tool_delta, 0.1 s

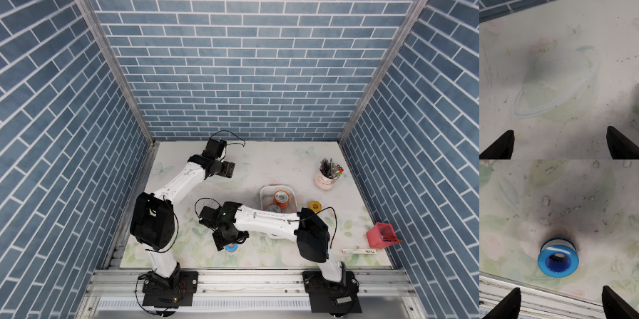R -27 828 250, 2 100 0, 91 -1 41, 77. L -78 744 554, 19 80 56, 95 -1 -31, 92. Camera 901, 1 78 63, 100 -1 0

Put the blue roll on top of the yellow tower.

R500498500501500500499 L500500500500500500501
